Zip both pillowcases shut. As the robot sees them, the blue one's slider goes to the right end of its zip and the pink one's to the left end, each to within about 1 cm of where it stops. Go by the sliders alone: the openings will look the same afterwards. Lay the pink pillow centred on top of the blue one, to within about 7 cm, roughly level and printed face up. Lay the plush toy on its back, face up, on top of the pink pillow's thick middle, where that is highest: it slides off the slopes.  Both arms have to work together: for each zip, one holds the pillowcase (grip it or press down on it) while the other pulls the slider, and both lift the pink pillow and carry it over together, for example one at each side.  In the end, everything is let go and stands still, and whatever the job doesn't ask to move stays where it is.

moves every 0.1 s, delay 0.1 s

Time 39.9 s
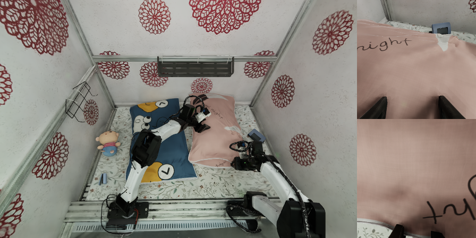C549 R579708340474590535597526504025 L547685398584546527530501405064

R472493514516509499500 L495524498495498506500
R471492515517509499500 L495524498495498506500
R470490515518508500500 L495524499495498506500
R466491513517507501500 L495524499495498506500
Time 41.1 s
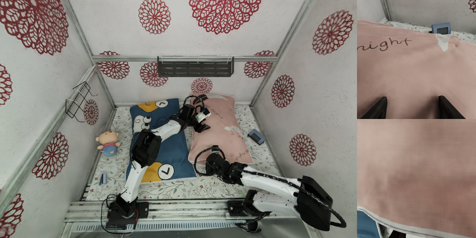C549 R542707340479580556598519510024 L547685398584546527530501405064

R451495501500499502500 L495524499495498506500
R454496501 L495524499495498506500
R459496500 L495524498495498506500
R466496500499499502500 L495524498495498506500
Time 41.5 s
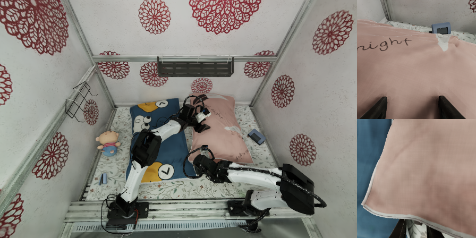C549 R529706340479580557598518511024 L547685398584546527530501405064

R477497500 L495524498495498506500
R480497499499498501500 L495524499495498506500
R480497499 L495524498495498506500
R479497499499497501500 L495524498495498506500
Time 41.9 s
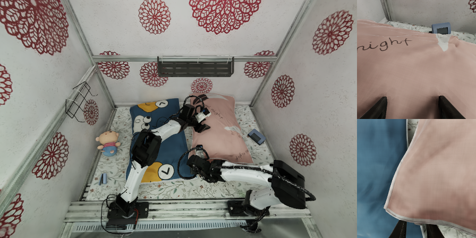C549 R523706340479580557598519511024 L547685398585546527530501405064

R480498499499497501500 L495524498495498506500
R482498498499497501500 L495524499495498506500
R482498498499496501500 L495524498495498506500
R482498498499496501500 L495524498495498506500
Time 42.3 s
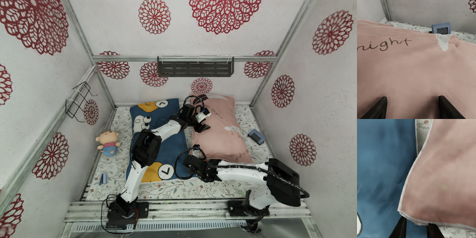C549 R519706340478580556598519511024 L547685398585546527530501405064

R482497498499496501500 L495524498495498506500
R485498498499497501500 L495524498495498506500
R488498498500497501500 L495524498495498506500
R490498498500497501500 L495524498495498506500
